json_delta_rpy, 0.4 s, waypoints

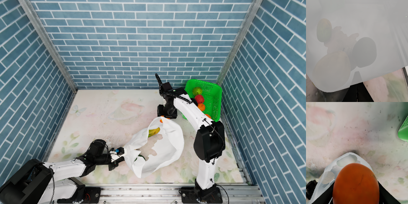R 374 -129 157, 16 16 -97, 2 -99 -16, 61. L 173 92 35, 20 -81 -55, -97 -23 -3, 0. Camera -115 -55 880, 64 -1 -77, 0 -100 1

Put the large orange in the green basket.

{"right": {"position": {"x": 57.9, "y": -123.4, "z": 21.4}, "rotation": {"roll": -7.8, "pitch": -3.2, "yaw": 6.1}, "grip": 0.21}, "left": {"position": {"x": -5.1, "y": 3.7, "z": -8.9}, "rotation": {"roll": 2.0, "pitch": 2.1, "yaw": 0.9}}}
